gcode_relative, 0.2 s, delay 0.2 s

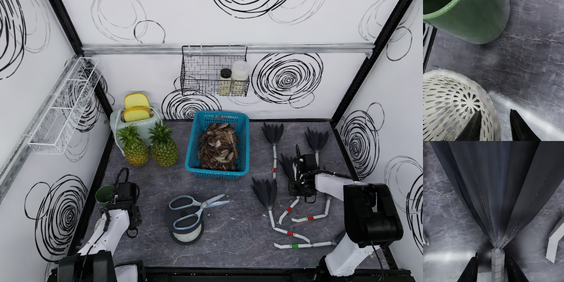R 347 -295 14, 33 -1 -94, -3 -100 0, 35. L 203 388 46, 20 36 -91, 43 -87 -25, 33. Camera -123 60 929, 63 0 -78, -1 -100 0

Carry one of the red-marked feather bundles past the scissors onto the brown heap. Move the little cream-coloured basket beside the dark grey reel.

T1 G91 G1 X0.0 Y0.0 Z0.0 A0.2 B0.0 C0.1 S0.0
T2 G91 G1 X0.0 Y0.2 Z0.9 A0.0 B0.0 C0.0 S0.0
